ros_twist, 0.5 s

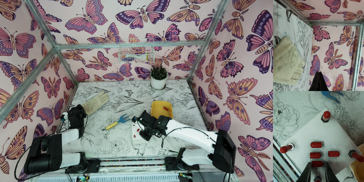R 158 -76 126, 22 31 -93, 81 -58 0, 25. L 360 383 153, 91 35 -22, 21 8 97, 0. Camera -134 -38 874, 65 0 -76, -2 -100 -2

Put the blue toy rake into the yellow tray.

right_twist: {linear: {x: 0.010, y: 0.022, z: 0.082}, angular: {x: -0.02, y: 0.01, z: 0.11}}
right_gripper: {position: 0.025}
left_twist: {linear: {x: 0.000, y: 0.000, z: 0.000}, angular: {x: 0.00, y: 0.00, z: 0.00}}
left_gripper: {position: 0.000}
